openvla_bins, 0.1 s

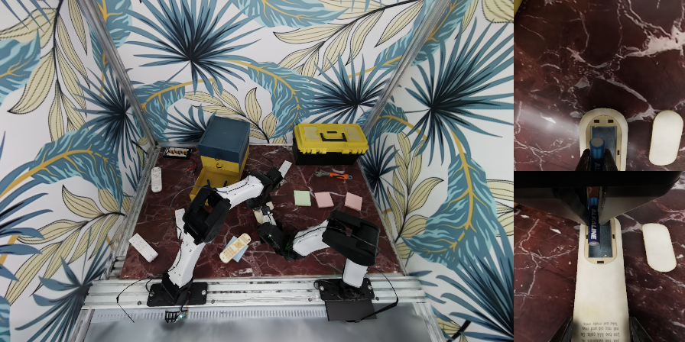R 31 229 938, -31 -24 92, 93 -27 24, 43. L -5 143 963, -13 39 91, 93 -27 24, 9. Camera 901, 5 -60 -80

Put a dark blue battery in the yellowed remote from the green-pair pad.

128 128 128 128 128 128 0 128 129 131 128 128 128 8
